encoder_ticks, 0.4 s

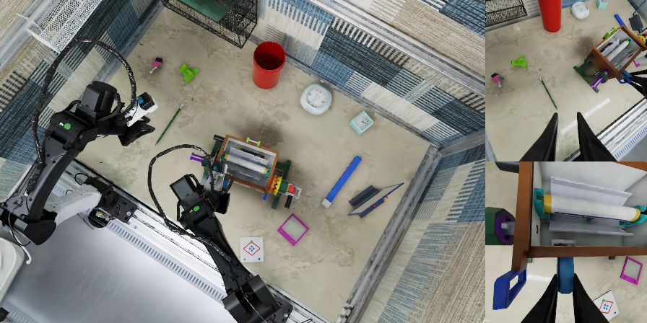R joints 66 100 74 -53 30 47, 225 -15 118, 52 -4 -85, 22 -96 18, 21. L joints 2 64 68 -64 24 23, 262 248 243, 47 -38 -80, -49 -86 12, 27. Camera 163 -126 1189, 16 9 -98, 53 -85 0
2794,3182,2895,1445,2389,2577,21,2075,2771,2827,1316,2318,2315,27

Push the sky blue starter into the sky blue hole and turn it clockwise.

2783,3203,2907,1462,2387,2571,0,2075,2771,2827,1316,2318,2315,26
